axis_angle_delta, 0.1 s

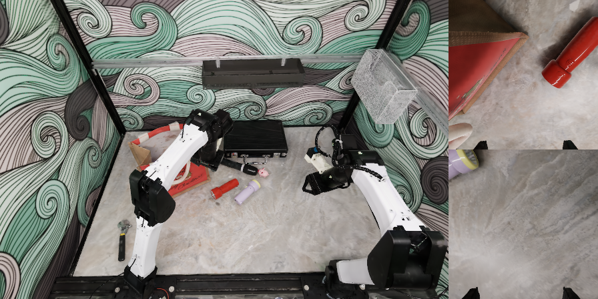R 279 -265 169, 28 29 -92, 37 -91 -18, 58. L 354 104 196, 14 12 -98, -35 -92 -16, 52. Camera -161 25 879, 66 2 -75, -1 -100 -3

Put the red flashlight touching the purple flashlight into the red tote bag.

right position: 0.0 0.0 0.0; rotation: -0.01 0.06 1.00 0.1; gripper: 5.9
left position: 1.7 -3.3 -2.1; rotation: -0.38 -0.12 -0.92 11.9; gripper: 4.7
